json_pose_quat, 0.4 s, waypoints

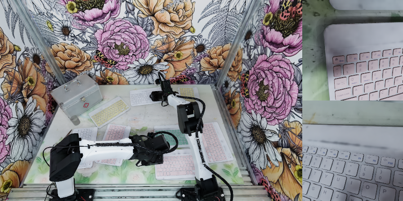R 618 -86 27, 58 51 -64, 37 -86 -34, 40. L 151 -96 70, 16 -32 -93, 1 -95 33, 41. Camera -147 -66 877, 65 0 -76, -1 -100 0
{"right": {"position": [0.618, -0.086, 0.027], "rotation": [0.236, -0.898, -0.115, -0.354], "gripper": 0.040}, "left": {"position": [0.151, -0.096, 0.070], "rotation": [0.165, 0.983, 0.016, 0.077], "gripper": 0.041}}

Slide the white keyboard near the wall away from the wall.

{"right": {"position": [0.580, -0.102, -0.001], "rotation": [0.219, -0.928, -0.103, -0.283]}, "left": {"rotation": [0.164, 0.983, 0.016, 0.077], "gripper": 0.040}}
